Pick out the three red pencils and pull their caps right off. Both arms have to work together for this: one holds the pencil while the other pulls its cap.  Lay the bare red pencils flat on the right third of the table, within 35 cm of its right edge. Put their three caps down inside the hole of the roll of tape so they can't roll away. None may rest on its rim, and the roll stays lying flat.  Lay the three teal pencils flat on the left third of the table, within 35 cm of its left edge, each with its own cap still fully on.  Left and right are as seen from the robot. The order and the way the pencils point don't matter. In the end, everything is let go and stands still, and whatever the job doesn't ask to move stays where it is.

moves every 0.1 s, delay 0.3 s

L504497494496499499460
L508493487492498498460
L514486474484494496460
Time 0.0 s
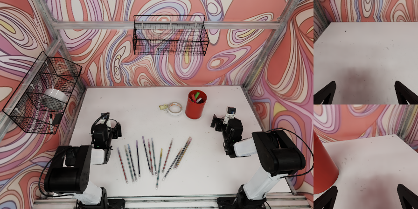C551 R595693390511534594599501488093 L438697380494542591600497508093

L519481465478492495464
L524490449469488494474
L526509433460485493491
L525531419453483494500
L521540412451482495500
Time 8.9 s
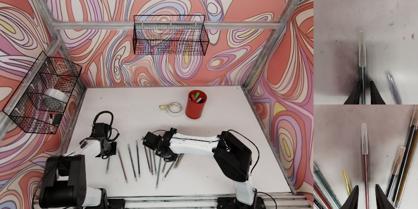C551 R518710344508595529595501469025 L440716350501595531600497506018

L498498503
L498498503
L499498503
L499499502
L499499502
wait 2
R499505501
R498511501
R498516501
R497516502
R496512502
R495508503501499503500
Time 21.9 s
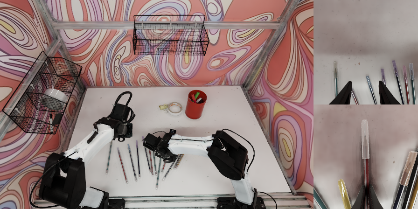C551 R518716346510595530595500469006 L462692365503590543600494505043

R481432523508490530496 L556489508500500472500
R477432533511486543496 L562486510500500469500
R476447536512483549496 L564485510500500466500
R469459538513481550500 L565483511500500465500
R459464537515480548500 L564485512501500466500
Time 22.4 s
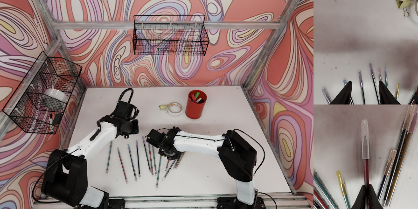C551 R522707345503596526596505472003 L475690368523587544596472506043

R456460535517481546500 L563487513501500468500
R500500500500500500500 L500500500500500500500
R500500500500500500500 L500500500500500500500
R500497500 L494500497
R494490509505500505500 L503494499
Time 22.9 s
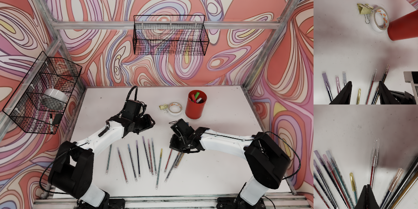C551 R524706351463590524589542481000 L496687372552573544580440506043

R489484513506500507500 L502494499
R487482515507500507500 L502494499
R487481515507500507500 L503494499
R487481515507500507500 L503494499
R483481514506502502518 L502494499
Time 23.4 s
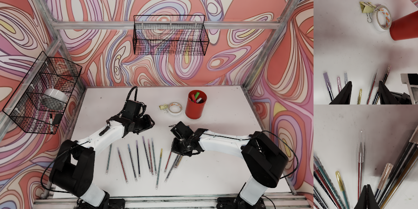C551 R527710347470594518592534479000 L495688372550575543581441508043

R480481511505503497518 L502494499
R478485506502506488514 L501495500
R483496496498508479500 L501496500
R491503490495509477500 L500498500
R501504490495509477500
R509502491497508481500
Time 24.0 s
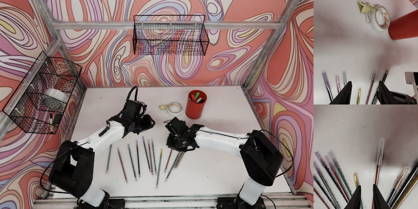C551 R520704352472593523592533478018 L495687372551574544580441507043

R510501493498506485500
R510501494499504489500
R508500496500503492500
R505500497501501494500
R503500498501501496500
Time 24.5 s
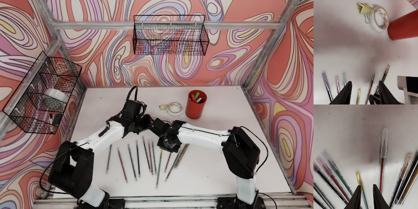C551 R516705350491598519594514470018 L495687372551574544580441507043

R502500498501500496500
hold
hold
hold
hold
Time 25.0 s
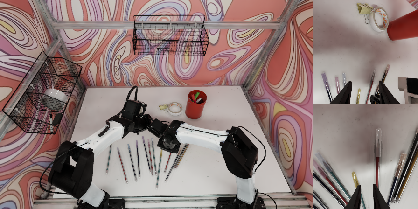C551 R517705349497598519594510468018 L495687372551574544580441506043

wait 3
R499506501
R499512501500501501500
R499515501
R499518501
R501517500
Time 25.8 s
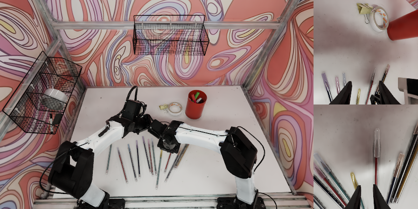C551 R518706349498598519594508468018 L495687372551574544580441506043

R502516499
R502511499
R501508500
R501506500
R502505499
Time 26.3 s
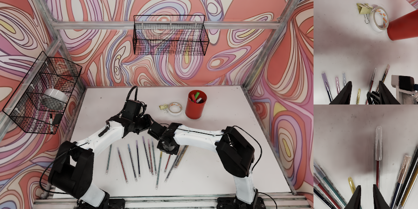C551 R518710349498598519594508467018 L495687372551574544580441506043

R503505499
R503505499
R502504499
R501502500
hold
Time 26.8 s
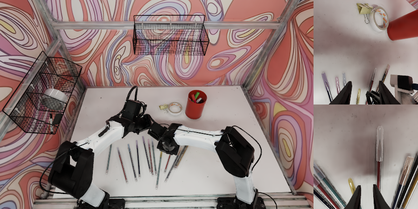C551 R517711349498598520594509467018 L495687372551574544580441506043

hold
hold
hold
R504500495498500498500
R508500490496500496500
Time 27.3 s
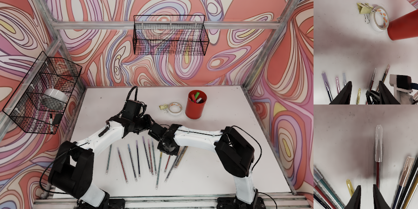C551 R518712349498598520594509467018 L495687372551574544580441506043

R511500487494500495500
R512500485493500494500
R510501487494500495500
R507502489495500496500
R504502492497500498500
R502502493497500498500
R502502494
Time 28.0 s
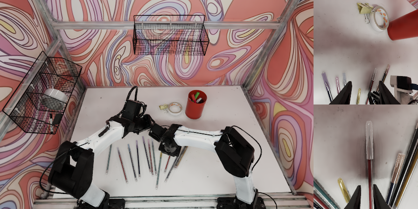C551 R520712347502599516594504467018 L495687372551574544580441506043

R502501494
R501501494
R501500494
R501500495
R500500497
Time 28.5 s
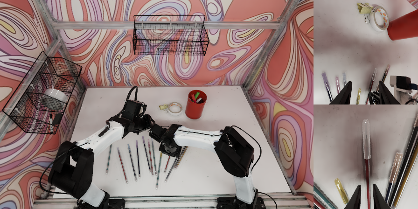C551 R521713346503599515594502466018 L495687372551574544580441506043

R499499498
hold
R498498501
R498498502
R498498502
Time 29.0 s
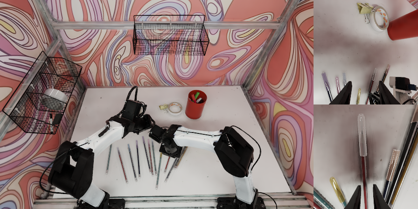C551 R522713345504599513594500466018 L495687372551574544580441506043

R498499502
hold
hold
hold
hold
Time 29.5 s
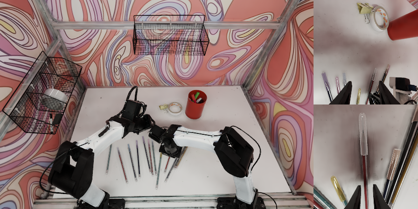C551 R521713345504599513594500466018 L495687372551574544580441506043

R498500502
R498504502
R498507502
R500509501
R500509501
R500509500
R502510499
R504509498
R504508497
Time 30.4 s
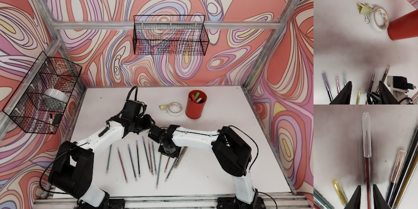C551 R520714345504599513594501466018 L495687372551574544580441506043

R503506498
R503506498
R504506498
R504505498
R503504498
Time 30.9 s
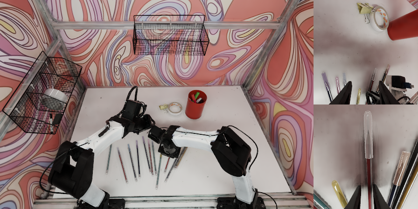C551 R520715346503599513594501466018 L495687372551574544580441506043

R502502499
R502502499
R502502499500500500492
R502502499500500500492
R503502499500500499494
R505502498
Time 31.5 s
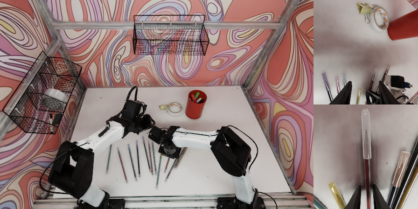C551 R520716345503599513594501466017 L495687372551574544580441506043

R505502498
R505501498
R505501498500500499492
R505501498500500499492
R505501498
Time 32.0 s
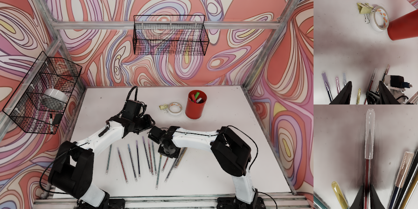C551 R520716346502599514594503467009 L495687372551574544580441506043

R505501498
R505501498
R505501498
R505501498
R505501498
R505501498
R505501498
R505498498
R505495498
R505488498
R505481498
R505470498
R502459500
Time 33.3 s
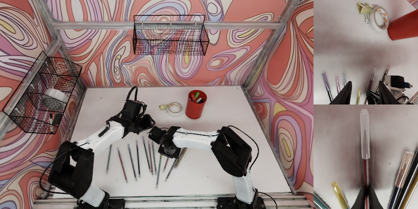C551 R520716346502599514594503466006 L495687372551574544580441506043

R497450503
R496445504502500503496
R497451503502500502496
R500458501
R501467500
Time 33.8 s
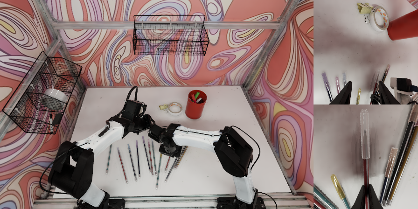C551 R521710345505599512594499466006 L495687372551574544580441506043

R501471500
R499474502502500503496
R497476503503500504496
R496477503503500504496
R496478504503500504496
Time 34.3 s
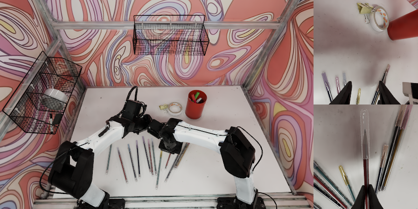C551 R522703344507599511594497467006 L495687372551574544580441506043

R495478504503500504496
R495479504504500505496
R495481504503500504496
R498488502502500503496
R499496501
